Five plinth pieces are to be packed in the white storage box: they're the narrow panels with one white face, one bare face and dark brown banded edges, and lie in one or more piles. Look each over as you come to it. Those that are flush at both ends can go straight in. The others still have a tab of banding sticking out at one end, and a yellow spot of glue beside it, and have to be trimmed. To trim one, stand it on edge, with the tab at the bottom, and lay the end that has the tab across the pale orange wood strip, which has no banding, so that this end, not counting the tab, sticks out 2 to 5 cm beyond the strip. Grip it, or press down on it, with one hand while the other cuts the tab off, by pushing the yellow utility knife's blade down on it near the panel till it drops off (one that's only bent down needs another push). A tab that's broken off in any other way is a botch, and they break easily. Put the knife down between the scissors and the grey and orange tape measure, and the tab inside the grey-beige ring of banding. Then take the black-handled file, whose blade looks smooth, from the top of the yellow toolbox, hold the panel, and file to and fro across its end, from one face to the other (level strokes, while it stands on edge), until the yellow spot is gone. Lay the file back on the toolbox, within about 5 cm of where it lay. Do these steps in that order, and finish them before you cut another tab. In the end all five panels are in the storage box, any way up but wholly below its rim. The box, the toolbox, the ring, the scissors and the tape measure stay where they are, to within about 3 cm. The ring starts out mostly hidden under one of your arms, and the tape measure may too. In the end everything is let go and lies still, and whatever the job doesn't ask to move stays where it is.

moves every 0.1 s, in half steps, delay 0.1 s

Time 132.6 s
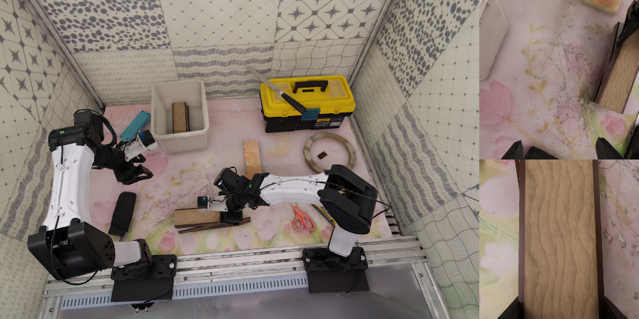C559 R487718324451587495492501600060 L438676346547586521549495413061

R511436504504498502490 L579528507480502490500
R516428508509498505490 L580524509477502490500
R517422512512498509490 L583522509476502488500
R505428514513498513490 L561516510483498491500
R515438516517496515490 L565508508481500489500
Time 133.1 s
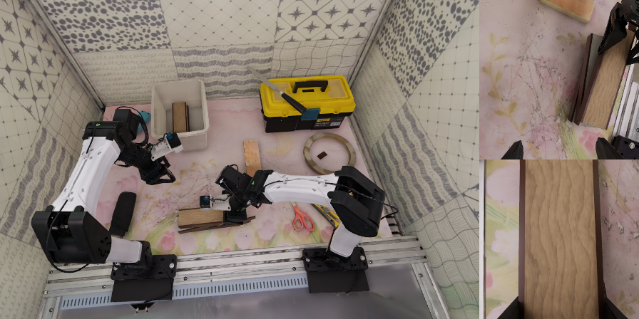C559 R491712323455589496492500600060 L454682345551586503542478412061

R528446523521496514490 L575502505479502486500
R542450528525494513490 L589504504475506484500
R547454532529494515490 L598502505475508481500
R547460532532492515490 L598498505474506480500
R545464531535492516490 L593496506474506480500
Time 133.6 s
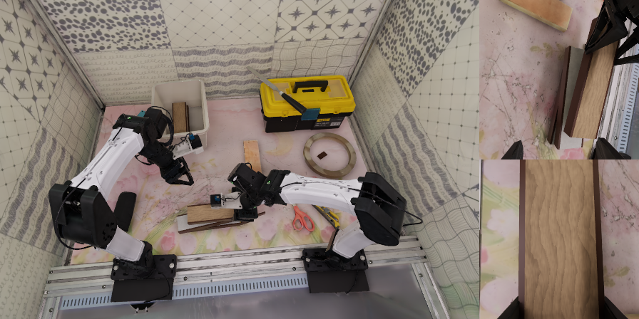C559 R502710326454589504490490599060 L468686344554583485535461415061

R537464535539492518490 L595498505473506478500
R530460538542492521490 L595502502473506478500
R521458537539492520490 L584500500476504478500
R520456538542492521490 L584500498474506477500
R515456539544490521490 L582500497474506477500
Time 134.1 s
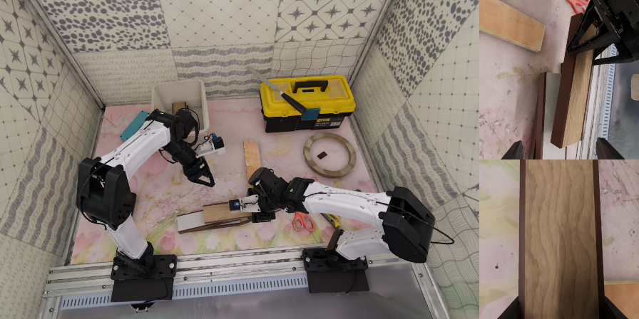C559 R513710328452586517486473595060 L484690344559574467527444422061

R509458534539492520490 L569496497478504479500
R507456535542492521490 L559498494481504482500
R503454536543494520490 L551494493485502484500
R500456533540494519490 L546492497488502484500
R499454534542494521490 L541496494492502486500
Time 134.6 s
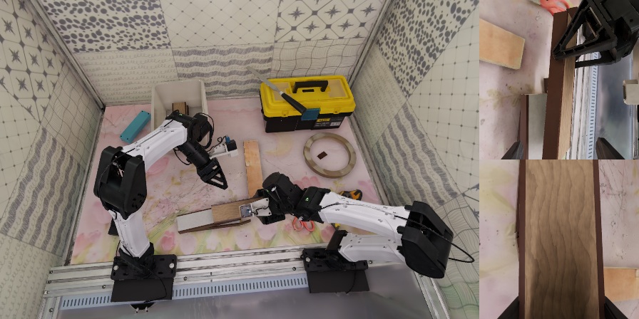C559 R519710330448580529482456588060 L494693341561565456520433428061

R496452534542494521490 L535498496494500489500
R497452532540496522490 L532498498497500490500
R489450531533498520490 L524498499497500492500
R486448531532498521490 L520502497495498494500
R486448531532498521490 L521506494495498494500
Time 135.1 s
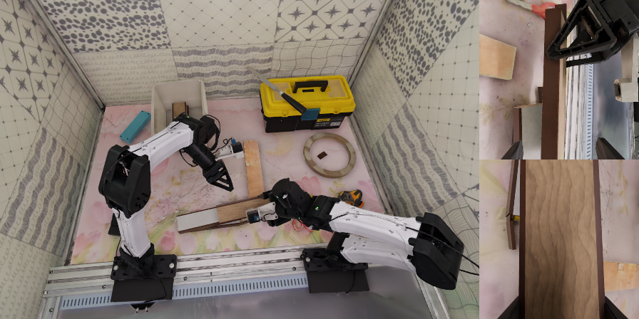C559 R522711332445575538480444580060 L497694341562564455517432429061

R489450529533498520490 L523508490495498494500
R489450529530498519490 L520506490495500494500
R487448528529498521490 L519502492495498494500
R482448526523500520490 L515498496498498494500
R481448525520500520490 L512498496496498495500
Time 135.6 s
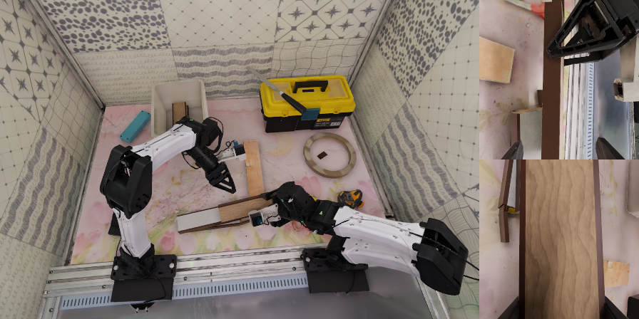C559 R524711333443570544479437575060 L499696340563563454518432429061

R480448523518502519490 L510494497498500494500
R480450520516502518490 L510492497498500494500
R482452519516502518490 L510492497498500494500
R484456518512500516490 L510492497498500494500
R485468514509500511490 L509494498498500494500
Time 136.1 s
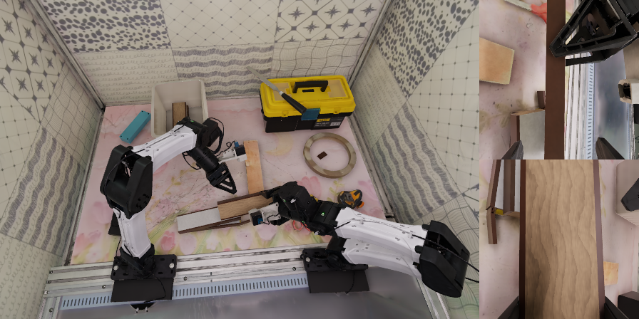C559 R522707335440565548483432571060 L500696339563563454517431430061

R491480507505500506490 L506494498
R492488503 L503496500
R494490502
R496492501
R496494501
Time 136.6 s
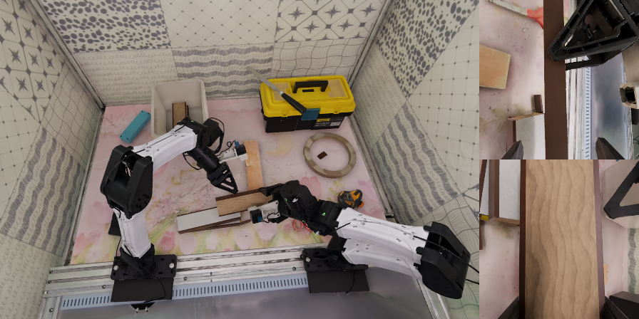C559 R522705336439562549484430570060 L501695339565561454516430430061

R497494502
R498494501
hold
hold
hold
